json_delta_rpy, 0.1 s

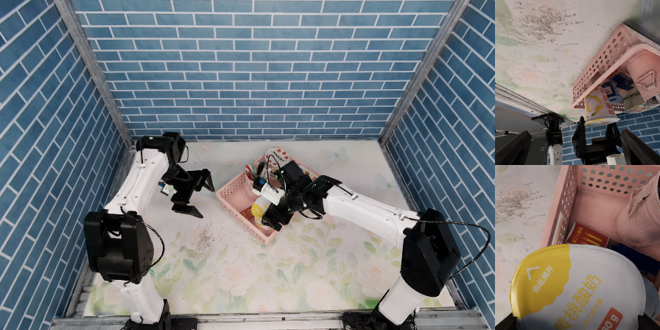R 309 -18 133, 26 40 -88, 84 -54 1, 84. L 310 187 192, -8 -51 -86, 94 -33 11, 89. Camera -115 77 874, 64 -2 -77, -2 -100 1

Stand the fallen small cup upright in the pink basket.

{"right": {"position": {"x": 0.3, "y": -0.1, "z": -4.4}, "grip": 0.78}}
